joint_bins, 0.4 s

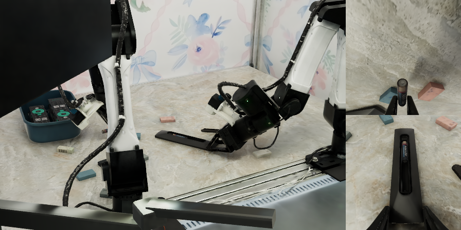R joints 67 90 20 28 26 22, 195 -35 17, 66 44 -61, 55 -83 0, 43. L joints -13 115 85 -55 11 -112, 375 181 42, 2 -20 -98, 99 14 -1, 9. Camera -829 658 639, 80 -44 -40, -48 -88 1

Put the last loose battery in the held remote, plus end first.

128 128 128 128 128 128 92 111 123 133 113 138 155 0
